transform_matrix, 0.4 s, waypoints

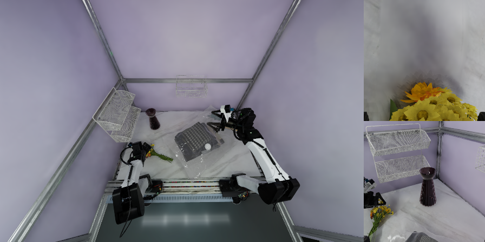R 308 -118 398, 43 90 -11, 90 -43 -1, 94. L 252 374 67, 61 18 -77, 70 -59 41, 93. Camera -122 71 901, 63 -1 -78, -1 -100 0
right matrix: 0.056 0.901 0.431 0.308 0.097 -0.435 0.895 -0.118 0.994 -0.008 -0.112 0.398; gripper: 0.094
left matrix: 0.380 0.697 0.608 0.252 0.791 -0.586 0.178 0.374 0.481 0.413 -0.773 0.067; gripper: 0.093

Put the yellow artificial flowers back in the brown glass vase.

right matrix: 0.057 0.899 0.435 0.308 0.101 -0.439 0.893 -0.118 0.993 -0.007 -0.116 0.398
left matrix: 0.379 0.695 0.611 0.252 0.790 -0.587 0.179 0.373 0.483 0.415 -0.771 0.067; gripper: 0.072
